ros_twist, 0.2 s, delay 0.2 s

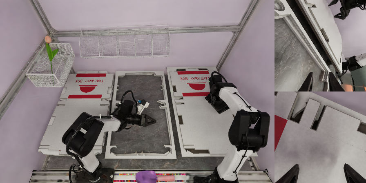R 414 -373 100, 18 -38 -91, -88 -47 3, 79. L 284 14 99, 11 -93 -35, -44 -36 82, 30. Camera -93 46 876, 60 8 -79, 9 -100 -3

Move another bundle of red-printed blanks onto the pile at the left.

right_twist: {linear: {x: 0.007, y: -0.121, z: -0.003}, angular: {x: -0.05, y: -0.07, z: -0.48}}
right_gripper: {position: 0.088}
left_twist: {linear: {x: 0.080, y: -0.066, z: 0.017}, angular: {x: -0.35, y: 0.29, z: 0.32}}
left_gripper: {position: 0.030}
